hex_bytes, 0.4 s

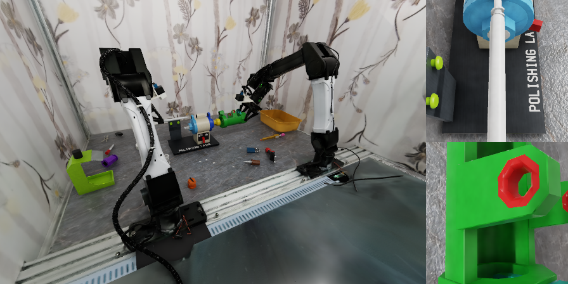R 163 322 874, -53 85 -6, -41 -19 89, 56. L -228 271 696, 65 70 30, 41 1 -91, 19. Camera 430, 0 48 88, 100 0 0

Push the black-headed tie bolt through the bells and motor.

8427FD83E800800800D6D7EA8068077F07EC7FDFFF
